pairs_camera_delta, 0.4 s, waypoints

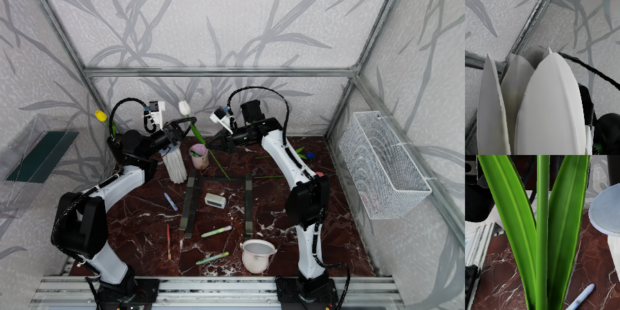R -81 -34 756, -95 27 14, 0 -47 88, 5. L -132 -112 717, 86 -52 3, 22 31 -93, 0. Camera 885, 0 -64 -77

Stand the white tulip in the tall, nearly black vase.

R: position x=+0 y=+0 z=+1 rotation rx=-0.1 ry=+0.2 rz=+0.2 grip=+13 | L: position x=-1 y=-2 z=+1 rotation rx=-0.1 ry=-0.6 rz=-1.1
